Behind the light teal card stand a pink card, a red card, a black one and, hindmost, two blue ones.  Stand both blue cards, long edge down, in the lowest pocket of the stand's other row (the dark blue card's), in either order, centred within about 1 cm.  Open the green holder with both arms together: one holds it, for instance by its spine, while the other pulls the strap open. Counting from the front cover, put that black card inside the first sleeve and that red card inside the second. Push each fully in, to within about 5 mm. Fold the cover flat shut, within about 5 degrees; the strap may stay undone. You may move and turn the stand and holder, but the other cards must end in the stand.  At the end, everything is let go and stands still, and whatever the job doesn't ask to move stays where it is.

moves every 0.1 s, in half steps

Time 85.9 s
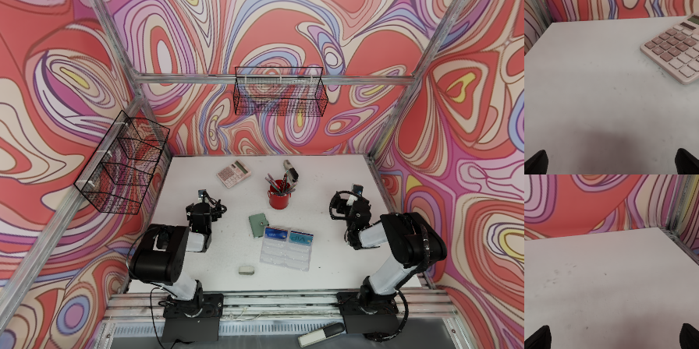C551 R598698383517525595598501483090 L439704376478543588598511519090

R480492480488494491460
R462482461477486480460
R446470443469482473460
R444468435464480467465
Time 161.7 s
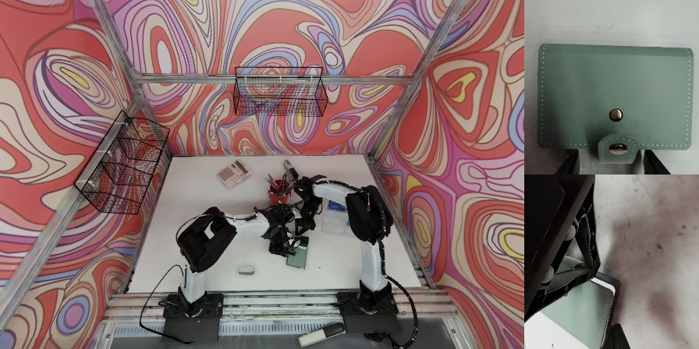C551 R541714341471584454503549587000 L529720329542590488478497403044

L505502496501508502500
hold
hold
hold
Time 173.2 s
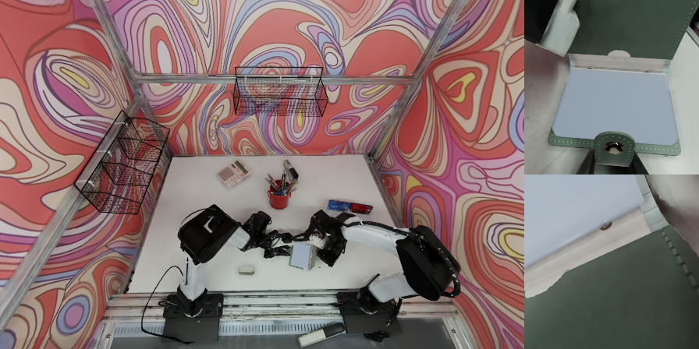C551 R567719317502599486569509572000 L531720327585551484483497401021

R486504574532506503500
R485502565528504504500
R483500553524502504500
R482496542518502506500
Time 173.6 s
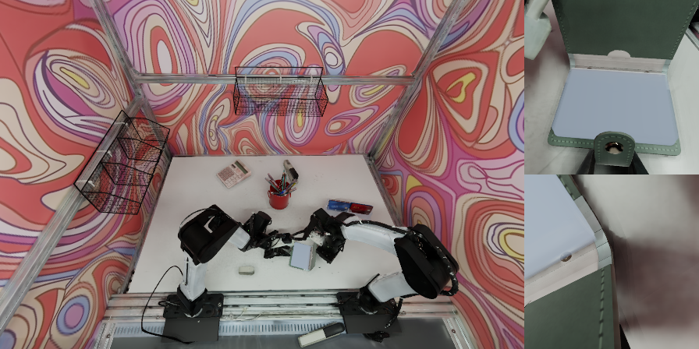C551 R568721322504600493570502571000 L531720327585551484483497402021

R482496532513500507500
R486496521509500505500
R491498512505500504500
R495498504
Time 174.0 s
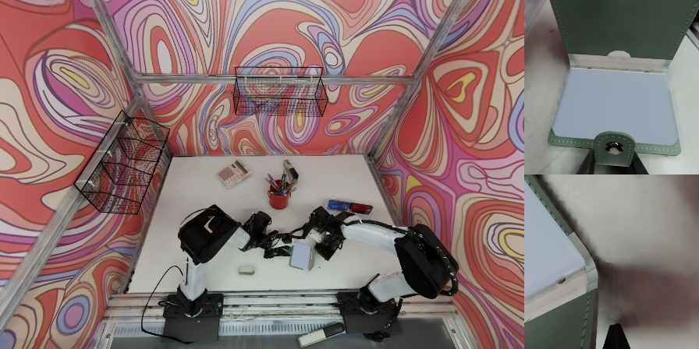C551 R566720326502600499571499571000 L531720327585551484483497402021

hold
hold
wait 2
R499470498
R499440498
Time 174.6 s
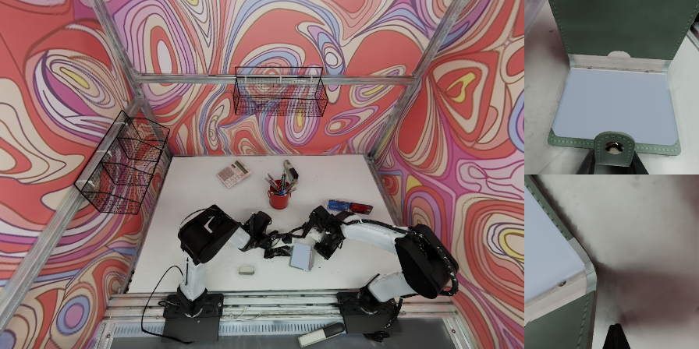C551 R565719327502600500571499571000 L532720327585551484483497402021

R500436497
R504424489 L498500501500496500500
R510422480493500498500 L498500501500494500500
R510438480493500498500 L500500503501492502500
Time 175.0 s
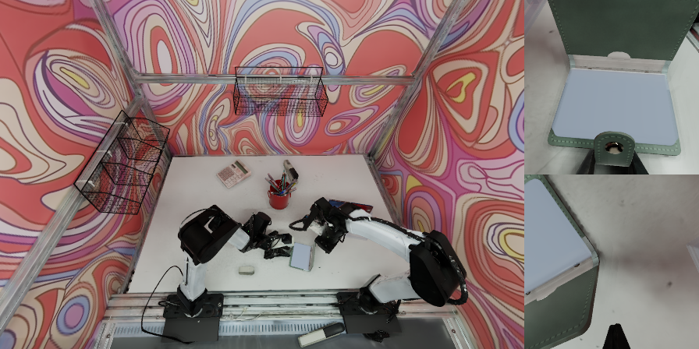C551 R564709328500600501571499570000 L531720327585550484483497401021

R489446486493500498500 L500500503501490502500
R472456486492498496500 L499500506501488502500
R450462491493498498500 L499500506501488502500
R439476497493498498500 L499500508501486502500
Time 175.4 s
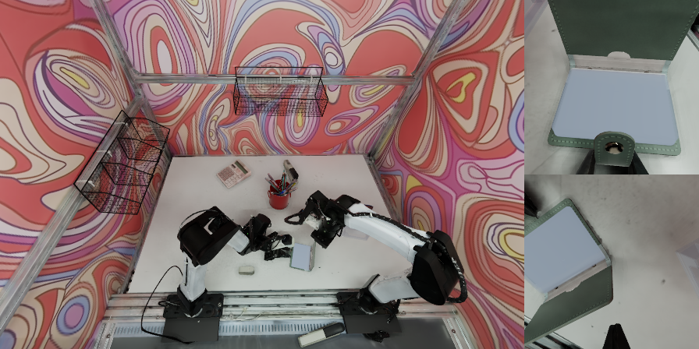C551 R558699330499600503570499572000 L532720326585551487487497401021

R447506491492500496500 L499500508501488502500
R454526490492502496500 L499500508501492502500
R476544486494504495500 L499500511501494502500
R491550492 L499500511
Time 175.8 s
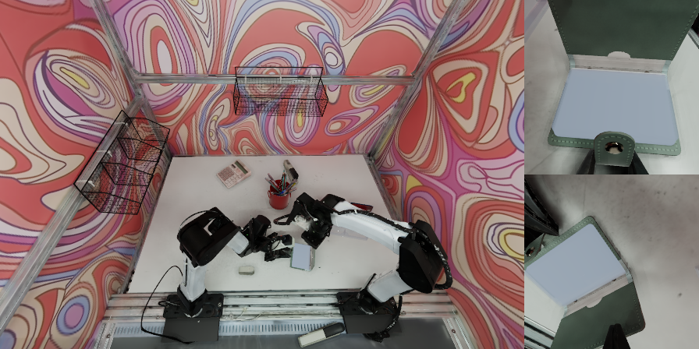C551 R551702329502600500570499572000 L532720326586551489489497401021

R515550491 L499502511
R537550486 L497502510
R552542485 L497500510
R559530487 L499500508
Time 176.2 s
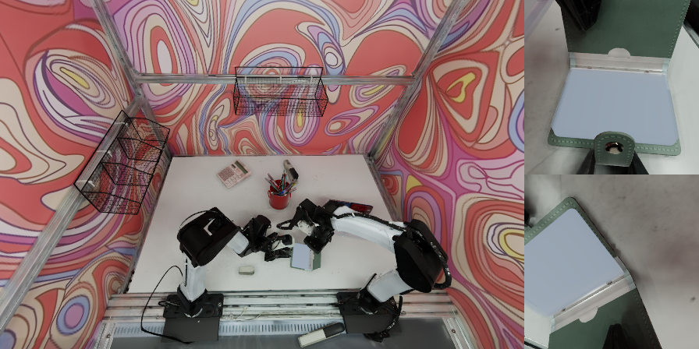C551 R557710327504600497572499569000 L532720326585551490490497401021

R539514492504494505500 L499502508
R531518491504492505500 L499502506
R527524492502492503500 L498502504
R530530489501494502500 L500502503
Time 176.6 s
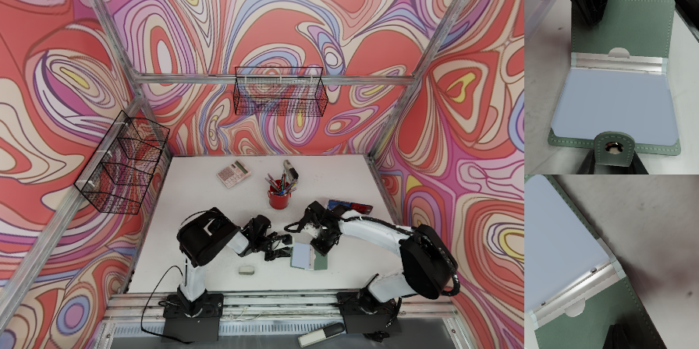C551 R562713326503600498572499569000 L532720327585551491491498400021

R524528492501494502500
R516522495502494503500
R514520495502494503500
R514518495502494503500
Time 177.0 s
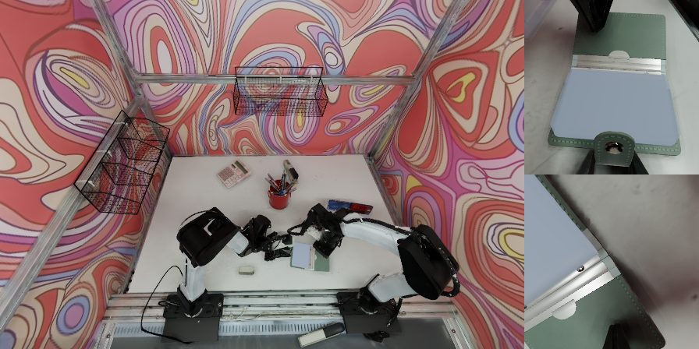C551 R565717326502600499572499570000 L532720327585551491491498400021

R511518494501494502500
R506518495
R505520494
R507520492
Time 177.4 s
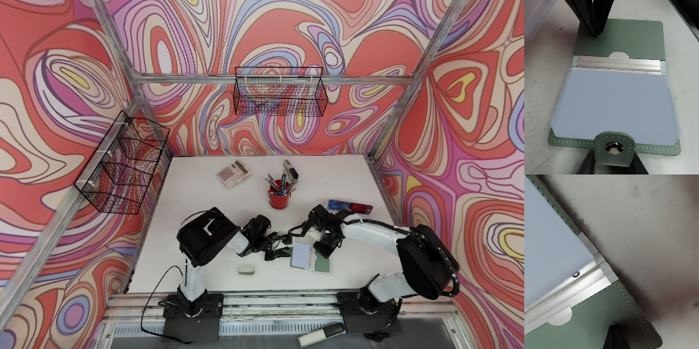C551 R565718326501600500571499570000 L532720327585551491491498400021

R507516489
R507512489
R507512489
R509512488
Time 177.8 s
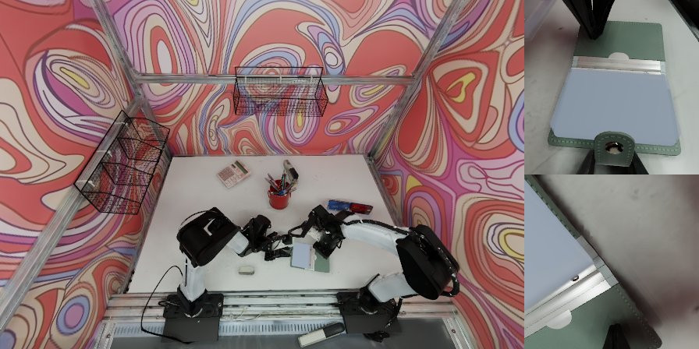C551 R565719327501600501571499570000 L532720327585551491491498400021

R509512488
R509510488
R505506494
R502504496
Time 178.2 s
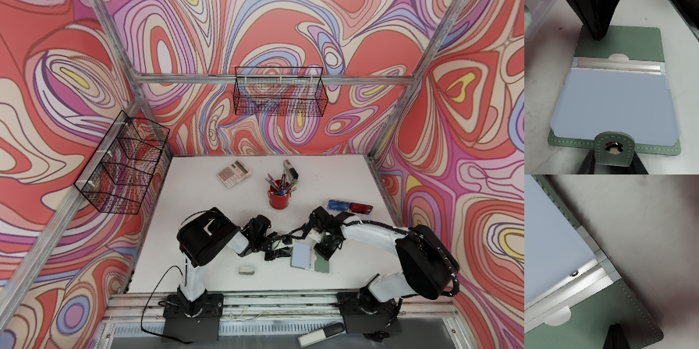C551 R565720326502600500570499571000 L532720327585551491491498400021

hold
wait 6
R504476499
R507448502
R524436522500492500500
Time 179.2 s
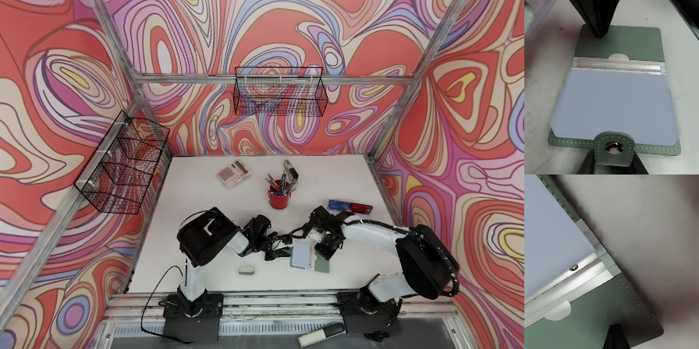C551 R567718325502600498570500571000 L532720327585551491491498400021

R540426542504484502500
R551426556510476503500
R538444539507476502500
R538444539507472499500
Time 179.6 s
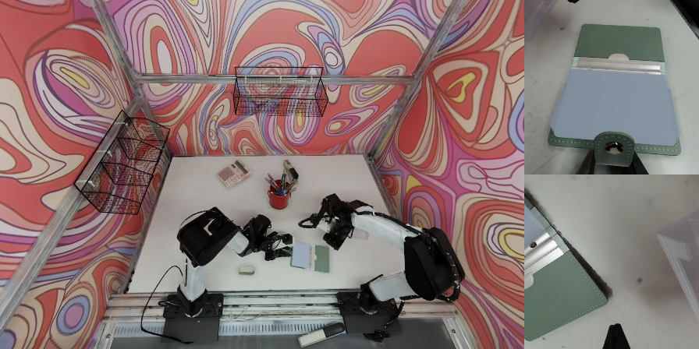C551 R574712332501600499567500575000 L532720327585551491491498400021

R544442544507470499500
R554434557509470498500
R542446544509474498500
R541450539506470498500
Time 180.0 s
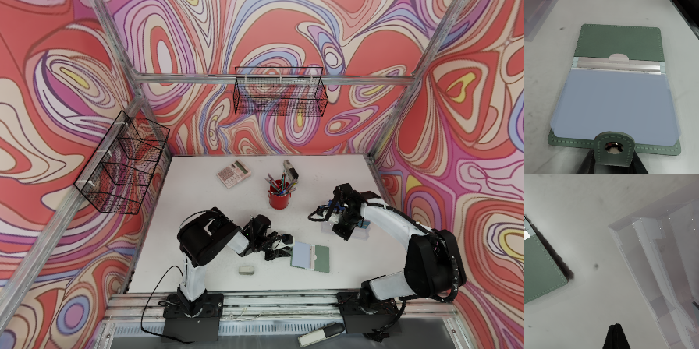C551 R581705340500600503559498581000 L532720327585551491491498400021

R548452539504470495500
R559442553505470496500
R543450542505474496500
R543452540505472496500
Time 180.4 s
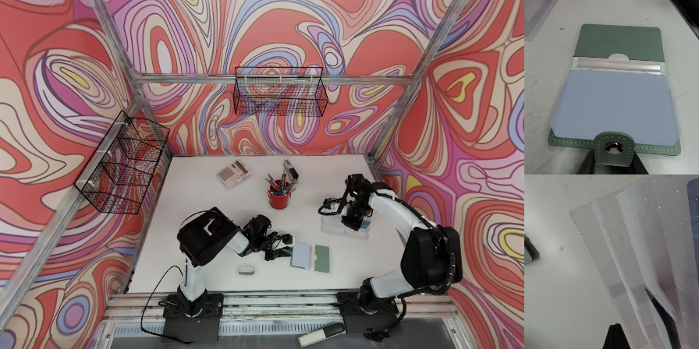C551 R589701347500600504552496585000 L532720327585551491491498400021

R545452538502472496500
R556442550504470495500
R543450540505476496500
R541452537505474496500
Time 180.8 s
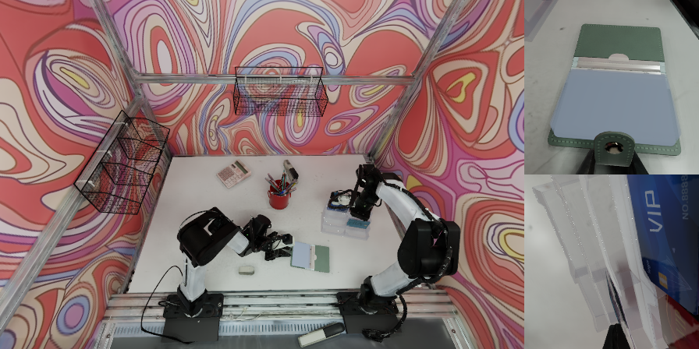C551 R597695355501600506541494591000 L532720327585551491491498400021

R542454531502474496500
R546452540502474496500
R541454537503476498500
R522464518502482499500
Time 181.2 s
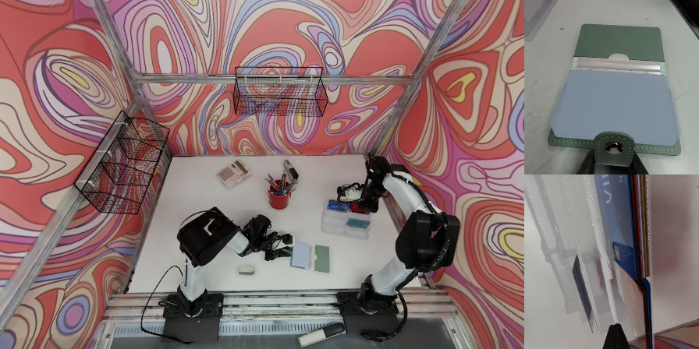C551 R604691361502600507533492594000 L532720327585551491491498400021

R515478513502482499500
R511486514502484499500
R513488520503486498500
R511486524504488499500
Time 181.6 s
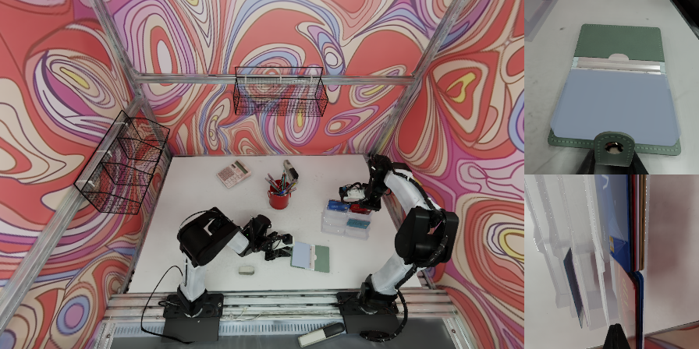C551 R607692362502600506526494596000 L532720327585551491491498400021

R511484524506488498500
R510482525509490498500
R511484524509490498500
R511484527509490498500
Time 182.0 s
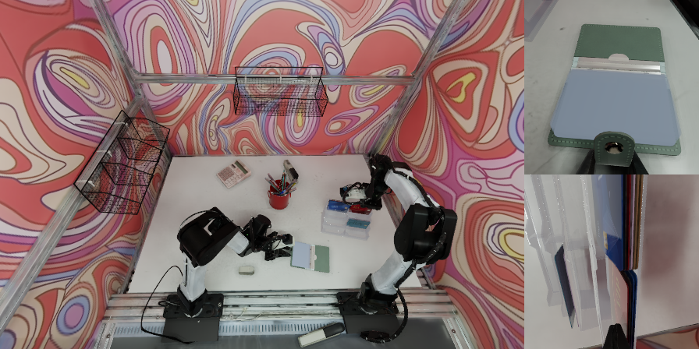C551 R608693364502600505522495597000 L532720327585551491491498400021

R510482525509492498500
R504480522509494498500
R502476516509496498500
R502476516509498498500
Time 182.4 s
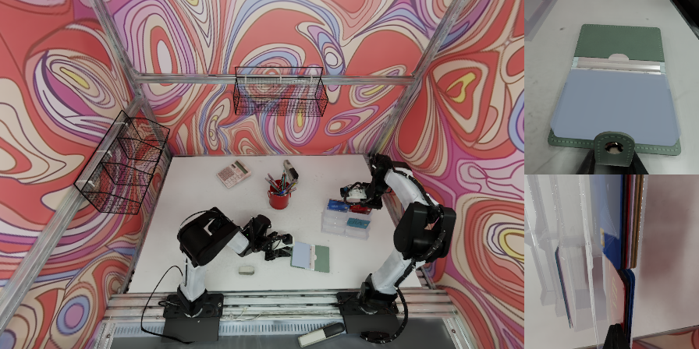C551 R609694365502600505519495598000 L532720327585551491491498400021

R502476516509498498500
R502476516509500498500
R501478514507500499500
R501484507
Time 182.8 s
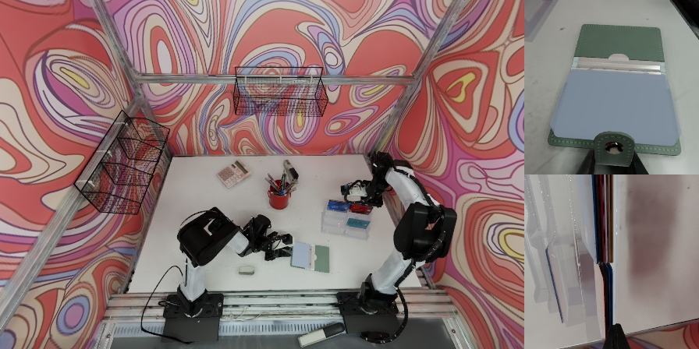C551 R609692367502600509519491598000 L532720327585551491491498400021

R498492501
R499496496
R499498496
R499498496
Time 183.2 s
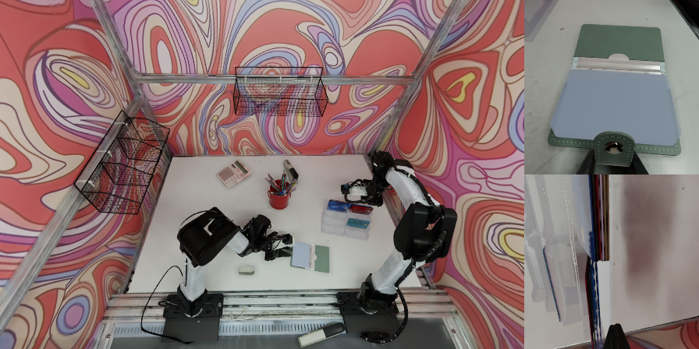C551 R609691367502600509519491598000 L532720327585551491491498400021

R499498496
hold
R495496481504502499500
R493494465507502499500
R489496450510502497500
R489494453513504497500
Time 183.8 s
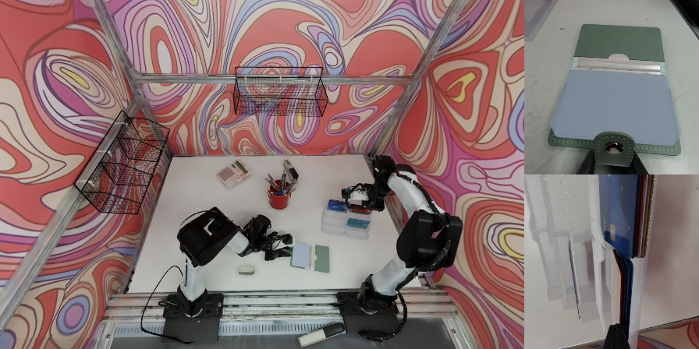C551 R608691362502599510519490598000 L532720327585551491491498400021

R492508473510504497500
R497520490506504498500
R500530503
R502532506
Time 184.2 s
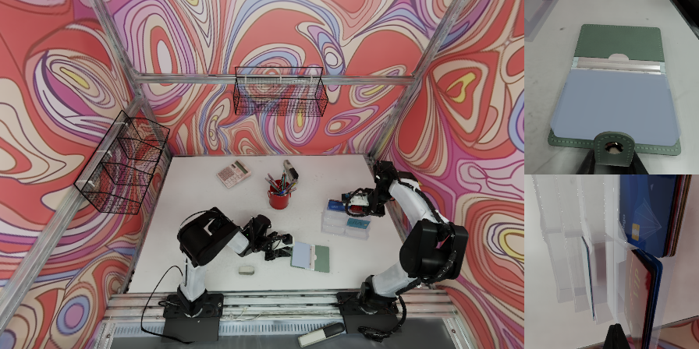C551 R608692358503599513519486597000 L532720327585551491491498400021

R501524507
R501518507
R500514510
R503514513
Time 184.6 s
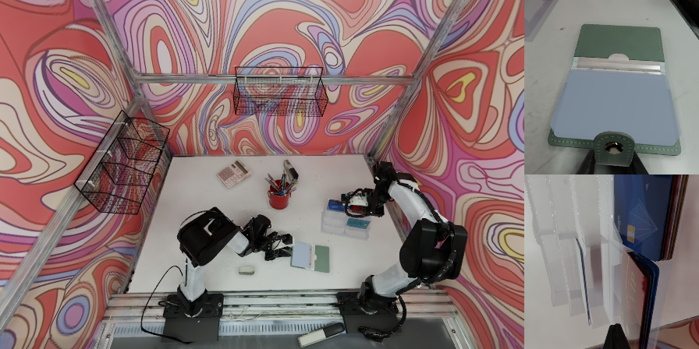C551 R608693359503599515519485597000 L532720327585551491491498400021

R504514518
R506514524
R505510529
R505508532
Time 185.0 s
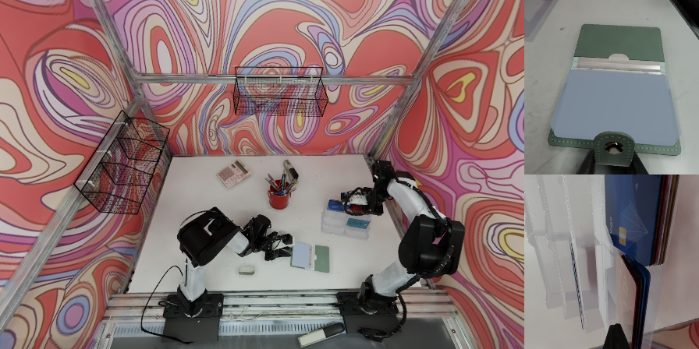C551 R608694361503599514519486597000 L532720327585551491491498400021

R503508523
R502508516
R500508510
R500508510
R499508508
R501506507
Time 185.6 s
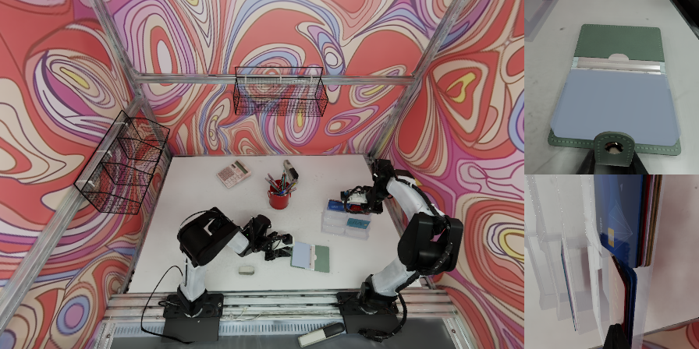C551 R608694362503599514519486597000 L532720327585551491491498400021

R501506504
R501502502
R501492502497502500500
R501480502493502501500
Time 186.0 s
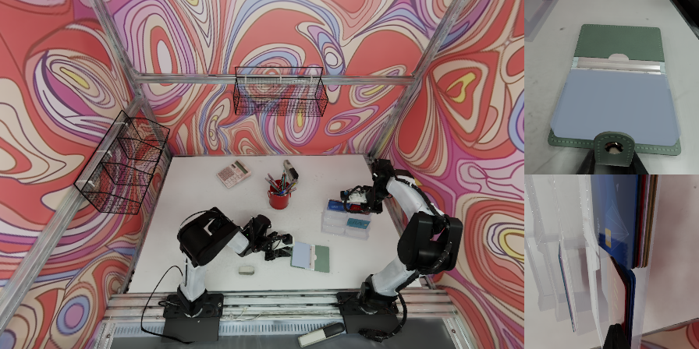C551 R609694363503599514520485597000 L532720327585551491491498400021

R501476502490502500500
R499478496487502503500
R500494490486502501500
R501504492487502503500
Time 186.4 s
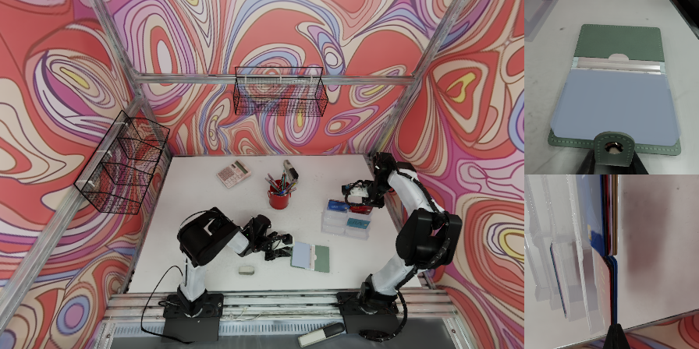C551 R609689366503599513520487597000 L532720327585551491491498400021

R499512496488500501500
R501512502493500501500
R500508500
R500504497
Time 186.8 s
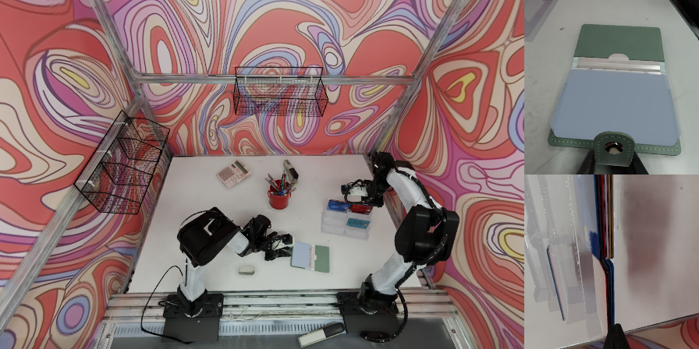C551 R609691366502599511520489597000 L532720327585551491491498400021

R499502496
R499502496
R499504496
R499504496
R499504496
R499504496
R500502497
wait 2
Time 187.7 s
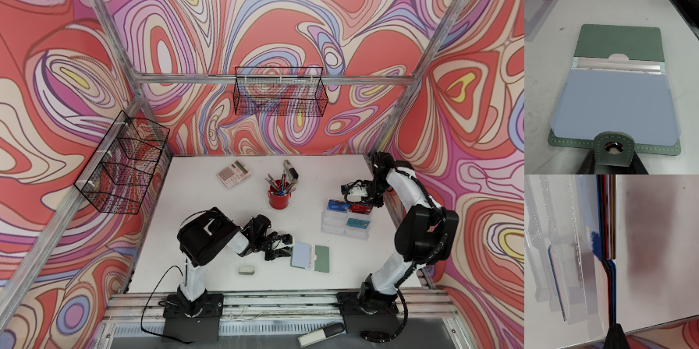C551 R609691366502599510520490597000 L532720327585551491491498400021

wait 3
R502500499
hold
R502502499
R503502498
R504502499
R506504498
R506506498
R506510498
R505512496
R504516495
R504516495
R504514495
R504512495
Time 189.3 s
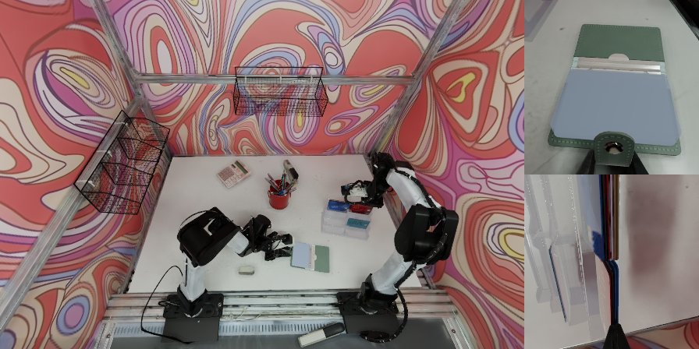C551 R609691366502600509520490597000 L532720327585551491491498400021

R502510493
R503510490
R503508490
R501508489
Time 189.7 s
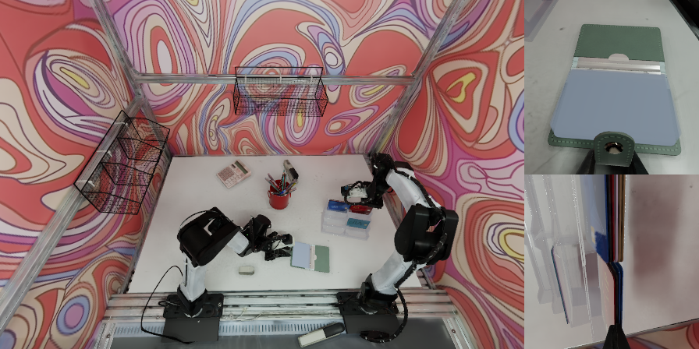C551 R609692365502600508520491598000 L532720327585551491491498400021

R500504487
R502502486
R501502482
R499502476
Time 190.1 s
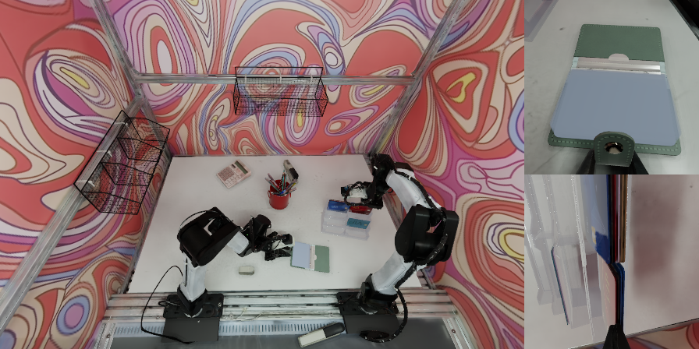C551 R609692365502600510520490597000 L532720327585551491491498400021

R498502468
R497502464
R496502465
R499496476
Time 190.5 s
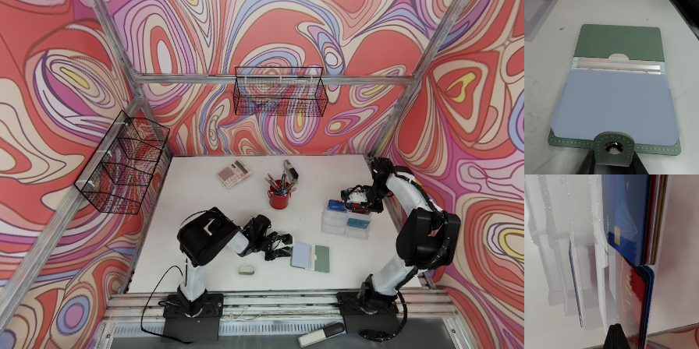C551 R608694361502600508520492598000 L532720327585551491491498400021

R499492483
R500492487
R501494489
R500494490
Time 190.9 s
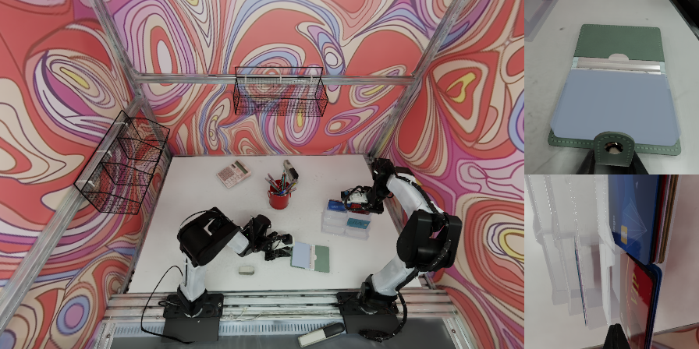C551 R608694360502600508520492598000 L532720327585551491491498400021

R500494490
R500484487506500498500
R500474490512500496500
R501478494510500497500
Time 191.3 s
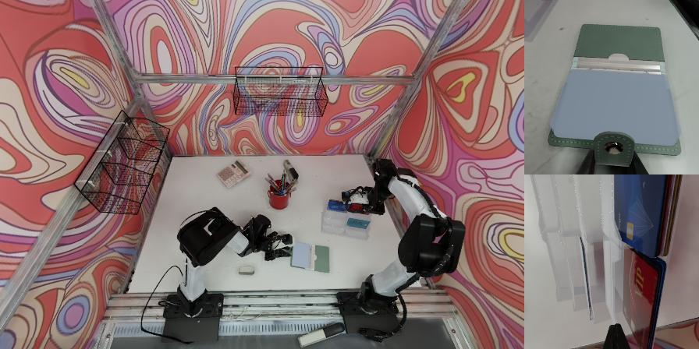C551 R608692359502599510520490597000 L532720327585551491491498400021

R500488497506500498500
R502496499497500500500
R500498500491500502500
R500498500490514503540
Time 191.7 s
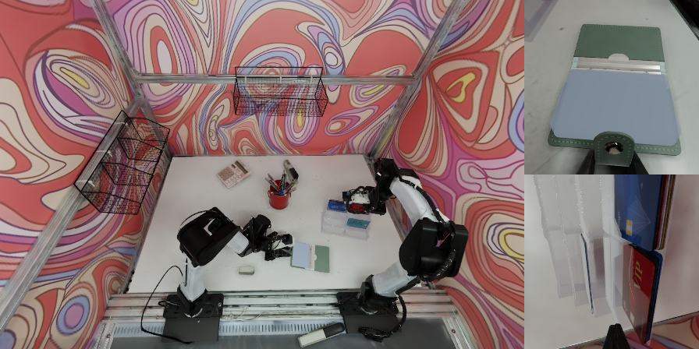C551 R608690358503599512520487597000 L532720327585551491491498400021

R502500503488530501540
R501506502488542501540
R501508502488550501540
R503506500490554500540
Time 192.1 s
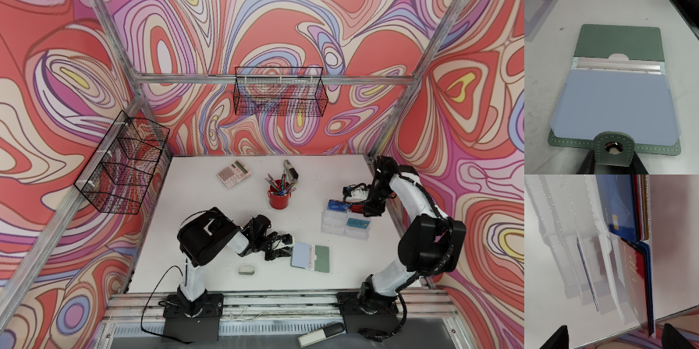C551 R609689358504600508538492592073 L532720327585551491491498400021

R501506502490556500524
R498506501490556500508
R497506502490554500500
R497506502489554499500
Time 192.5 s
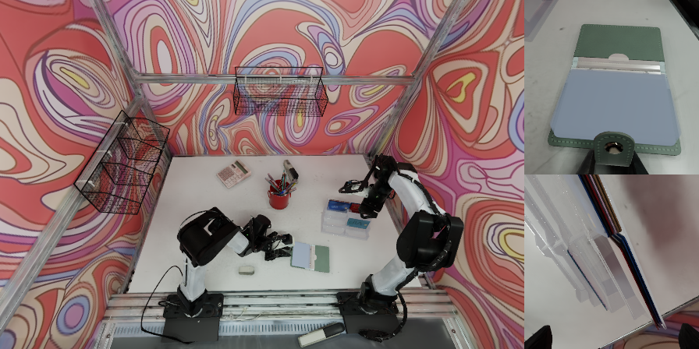C551 R609689358505600503561494579089 L532720327585551491491498400021

R497506502489554499500
R496506501489556499500
R496506501490556500500
R496506501490556500500
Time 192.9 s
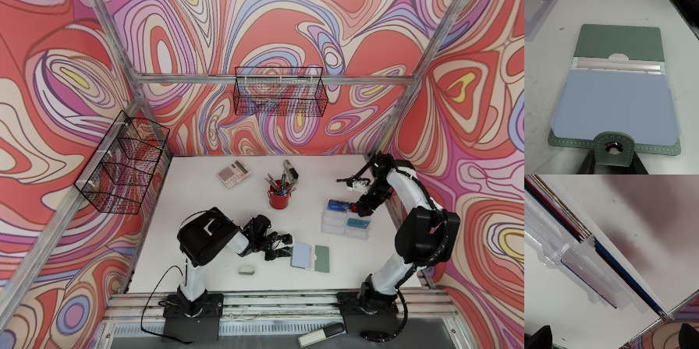C551 R609689358505600498579497561089 L532720327585551491491498400021

R496506501490556500500
R496506501488556501500
R496506501488554501500
R496508501488554501500
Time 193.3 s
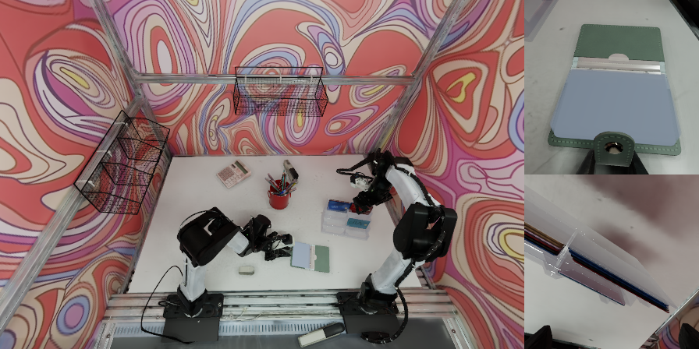C551 R609689359505600494591498542089 L532720327585551491491498400021

R494508499488556501500
R494508499488556501500
R494506499490556503500
R494506499490556503500
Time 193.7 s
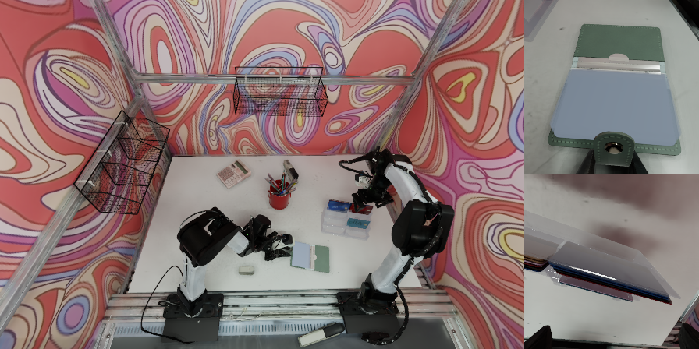C551 R609689359503599490599498515089 L532720327585551491491498400021

R493506501488556504500
R494508499488558504500
R496508498488558504500
R496508498490544503500
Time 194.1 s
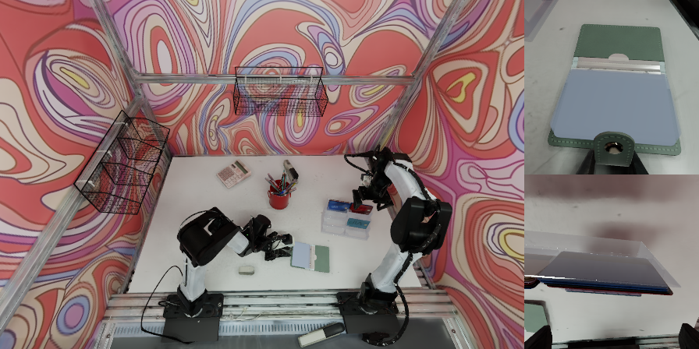C551 R608689359500599486599499490089 L532720327585551491491498400021

R496506498492528503500
R496506501494516502500
R496508501495510504500
R498508501495506504500
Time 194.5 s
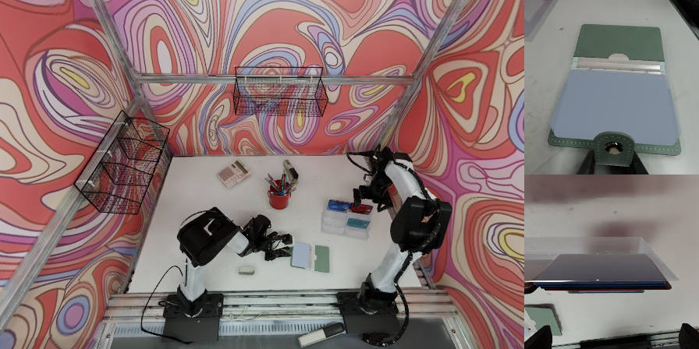C551 R608689359499599485598499482089 L532720327585551491491498400021

R497508502495504504500
R498506501
hold
hold
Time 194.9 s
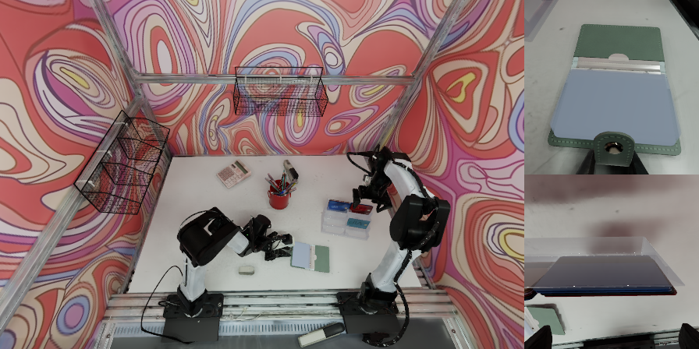C551 R608690359497599483598499480089 L532720327585551491491498400021

hold
hold
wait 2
R502502506506500498494
R503502513510500497494
